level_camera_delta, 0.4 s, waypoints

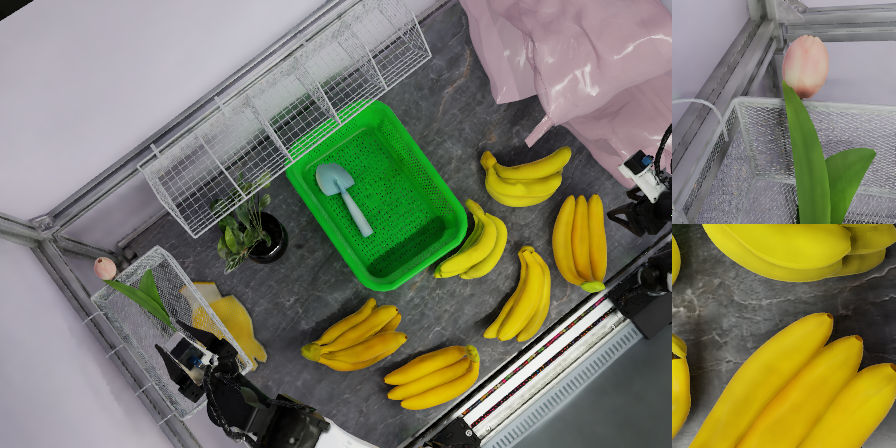R 553 1393 238, -51 85 16, 71 30 64, 67. L -263 1157 -16, -77 25 59, 63 15 76, 46. Camera 1587, 0 99 14, 100 0 0

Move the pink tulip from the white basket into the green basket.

R500500500500500500501 L460564532489501477501
